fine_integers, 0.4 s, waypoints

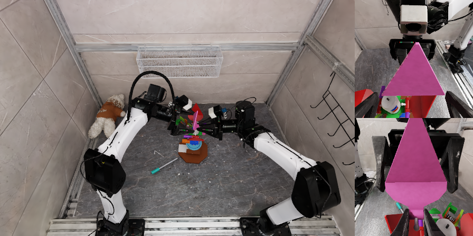R 329 -35 297, 10 98 -16, 100 -10 2, 20. L 333 6 326, -11 -94 -33, -99 11 0, 91. Camera -122 67 897, 64 -1 -77, -1 -100 0
32901,-3477,29680,-13989,-12922,-12076,1958,33322,600,32627,13530,-15232,9616,9127

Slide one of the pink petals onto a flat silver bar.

32902,-3478,29679,-13989,-12922,-12076,496,33127,-426,32940,13757,-15419,9990,9202
